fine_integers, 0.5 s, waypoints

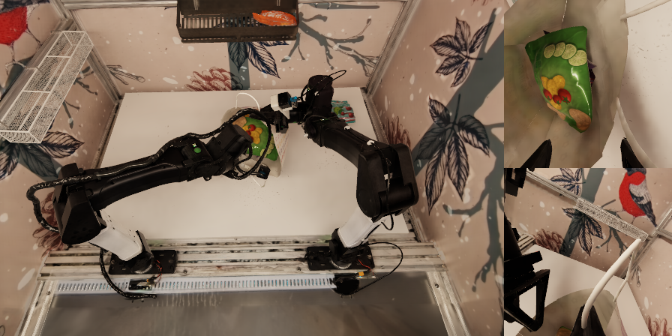R 331 -51 300, -4 100 -2, 91 4 42, 2. L 269 0 197, 63 -25 -74, -64 38 -67, 60. Camera -182 -43 855, 52 0 -85, -2 -100 -2
33071,-5067,30011,-9491,-15417,-14823,205,26913,-11,19691,-13202,22101,-7982,5984

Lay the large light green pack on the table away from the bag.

33293,-5119,29482,-9777,-15200,-14630,32,25870,363,20836,-13110,22377,-7970,6036
